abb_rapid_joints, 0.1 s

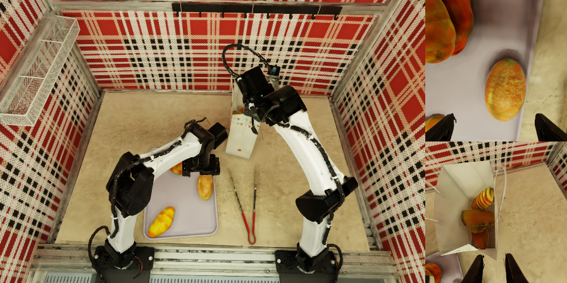R joints 35 110 135 -84 33 41, 395 -141 350, 67 -20 -72, -29 -96 0, 22. L joints -42 114 93 -70 -1 -46, 282 56 91, -1 2 -100, 7 -100 -2, 83. Camera -125 15 970, 53 0 -85, 2 -100 1
T_ROB_R: MoveAbsJ [34.7,109.5,135.0,-83.9,33.4,41.5], vmax, fine, tool0;
T_ROB_R: g_MoveTo 21.6;
T_ROB_L: MoveAbsJ [-41.6,114.2,93.5,-70.0,-0.5,-45.7], vmax, fine, tool0;
T_ROB_L: g_MoveTo 83.3;

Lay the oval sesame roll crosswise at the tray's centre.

T_ROB_R: g_MoveTo 22.5;
T_ROB_L: MoveAbsJ [-43.6,113.5,92.3,-69.5,-0.4,-46.5], vmax, fine, tool0;
T_ROB_L: g_MoveTo 84.2;
